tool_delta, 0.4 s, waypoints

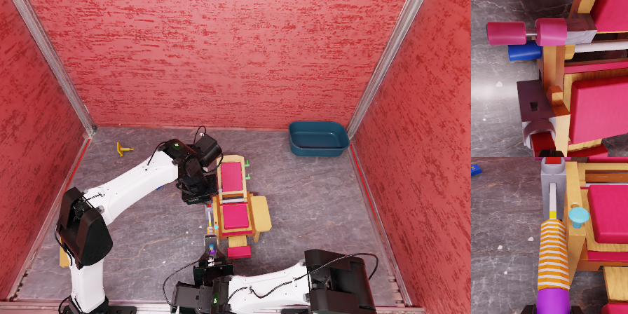R -48 775 276, -11 49 86, 99 0 13, 20. L -65 725 414, 25 97 3, 96 -25 11, 0. Camera 872, 2 78 63, 100 -2 0

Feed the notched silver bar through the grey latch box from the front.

R494499491500500501488
